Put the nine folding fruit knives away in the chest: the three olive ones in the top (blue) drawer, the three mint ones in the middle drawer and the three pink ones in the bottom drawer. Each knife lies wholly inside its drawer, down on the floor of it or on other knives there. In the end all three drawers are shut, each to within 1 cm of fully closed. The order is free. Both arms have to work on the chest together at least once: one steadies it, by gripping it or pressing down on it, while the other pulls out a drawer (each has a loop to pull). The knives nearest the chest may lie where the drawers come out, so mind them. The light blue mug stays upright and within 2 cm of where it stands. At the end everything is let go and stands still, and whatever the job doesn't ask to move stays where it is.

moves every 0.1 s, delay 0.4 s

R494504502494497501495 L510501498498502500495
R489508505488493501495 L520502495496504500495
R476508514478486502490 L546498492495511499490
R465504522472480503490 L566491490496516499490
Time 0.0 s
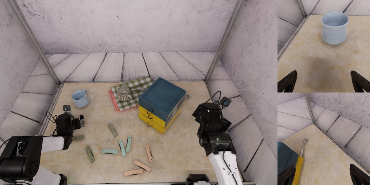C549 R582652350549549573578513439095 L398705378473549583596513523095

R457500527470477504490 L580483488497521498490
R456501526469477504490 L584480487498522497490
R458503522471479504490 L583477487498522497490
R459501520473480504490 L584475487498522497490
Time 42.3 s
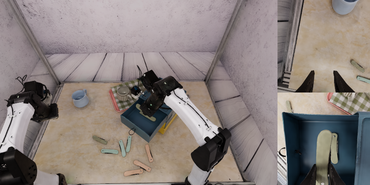C549 R505661358475595520564500577023 L389673359490595529597503523032

R497516504503501501500
R499510501
R500506498502501501500
R501501497
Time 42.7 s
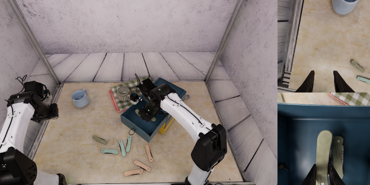C549 R504675359477596518564501577023 L389673359490595529597503523032

R501497497501500500500
R502495496501500500514
R503495495501500500513
R506488491499500499509
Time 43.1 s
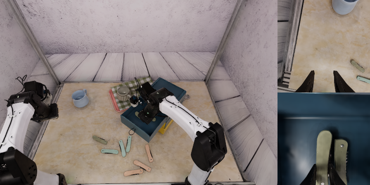C549 R503680360477596518564501577023 L389673359490595529597503523032

R509481487497500498500
R509462484497500498500
R508446482
R495445484501497501500
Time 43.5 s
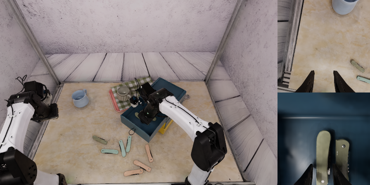C549 R503681360477596517564501577036 L389673359490595529597503523032

R483455483502494503500
R458471476503489505508
R438482472504485506508
R425498472503484505500
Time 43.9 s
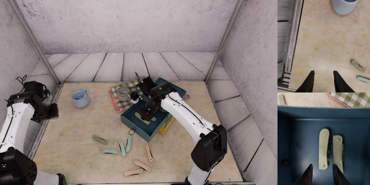C549 R504668359476595519564501577036 L389673359490595529597503523032

R421508476503485504500
R424525486503490502500
R427538493502494499500
R433551502502499497500
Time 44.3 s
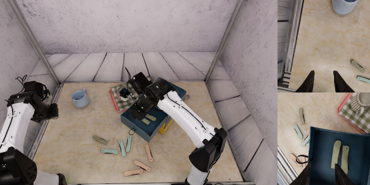C549 R490657352467592521552499585043 L389673359490595529597503523032

R436558509501502497500
R443564515501505498500
R447566518500506499500
R455565518500506500500
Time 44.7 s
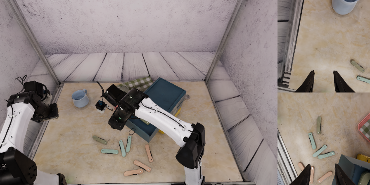C549 R466667344465592515538500592043 L389673359490595529597503523032

R460563516500506501500
R475550509500504500500
R486536504501502499500
R492516501
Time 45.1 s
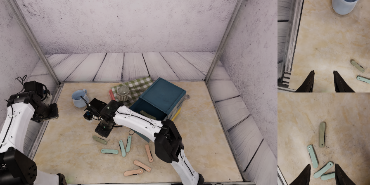C549 R449691347471595512540501592043 L389673359490595529597503523032

R495506500
R498506498
R500507497
R501507497
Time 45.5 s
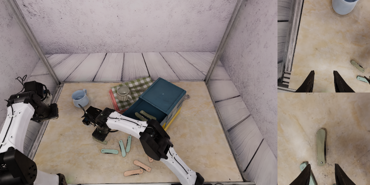C549 R442707350472596511543502590043 L389673359490595529597503523032

R501508497
R501507497
R502507497
R502506499
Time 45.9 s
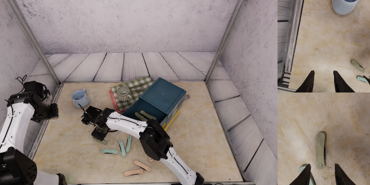C549 R441707350471595512543502590043 L389673359490595529597503523032

R502505500
R501502501
hold
hold
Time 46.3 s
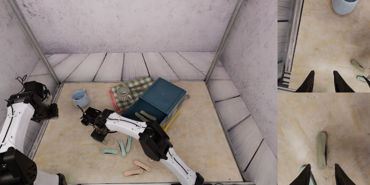C549 R441708349472595513543500590043 L389673359490595529597503523032

hold
R495506501500499501500
R489513503501499502500
R487523504501499503500
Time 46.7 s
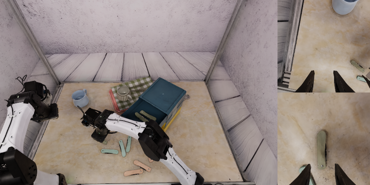C549 R441709349473595513543500590043 L389673359490595529597503523032

R487529503501498503500
R490526502500499502500
R492523501
R494515500500499501500
R496509499
R497505498
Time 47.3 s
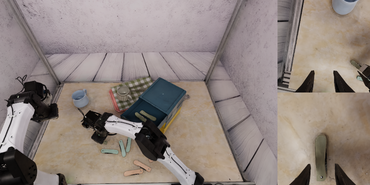C549 R439717350473595513543500590043 L389673359490595529597503523032

R498505498
R499505497
R500505497
R500505497499499499495
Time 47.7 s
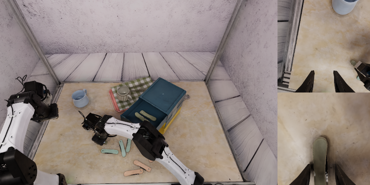C549 R439721351473595513543500590043 L389673359490595529597503523032

R500505497499499499495
R501506496499499499490
R502506496499499498490
R506497493497499497490
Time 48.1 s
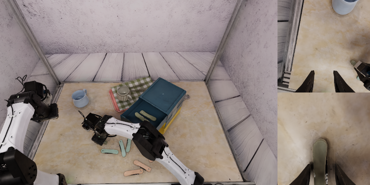C549 R438721351472595513543500590043 L389673359490595529597503523032

R510488491496499496490
R514463495493499500490 L500499500
R518439501491500504490 L499499501501499500500
R518416514490501512490 L507500500502501503530
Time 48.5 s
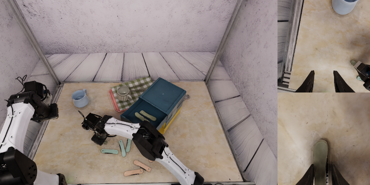C549 R438721351471595513543500590030 L389673359490595529597503523032

R516395530492503521495 L515500499503503506530
R515390537496503525495 L538500495507510509516
R516396533498502525495 L556498494512515511500
R519408522499500522505 L568497491517519509500
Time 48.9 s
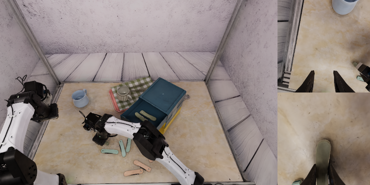C549 R441719349475597506543505590023 L389673359490595530597503523039

R520416516500499520500 L571495491520520506500
R527413514503499518500 L570495491522521503500
R534404518507501518500 L571495492524521500500
R544403514513502512500 L572493491525520495500
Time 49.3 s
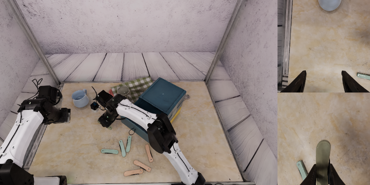C549 R448695364458590505549519585023 L404675355488592536599510507061

R552408509518504506500 L574490491527520491500
R563425487511502500500 L579485490527518486500
R573443470503501496500 L584482489527517482500
R583466459491502494500 L587481484525515477500
